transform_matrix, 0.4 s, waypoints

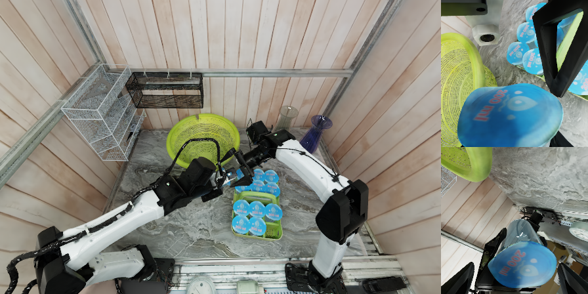R 282 26 240, -30 81 -50, -61 -57 -55, 90. L 268 57 209, 56 -43 -71, -82 -42 -40, 51. Camera -51 28 799, 63 4 -77, 6 -100 0
right matrix: 0.733 -0.610 -0.301 0.282 -0.140 -0.568 0.811 0.026 -0.666 -0.553 -0.502 0.240; gripper: 0.090
left matrix: 0.123 -0.816 0.564 0.268 -0.801 -0.417 -0.429 0.057 0.586 -0.399 -0.705 0.209; gripper: 0.051

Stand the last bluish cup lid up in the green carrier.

right matrix: 0.725 -0.614 -0.314 0.278 -0.145 -0.581 0.801 0.029 -0.674 -0.535 -0.510 0.230
left matrix: 0.123 -0.816 0.564 0.268 -0.801 -0.417 -0.430 0.057 0.586 -0.399 -0.705 0.209; gripper: 0.011
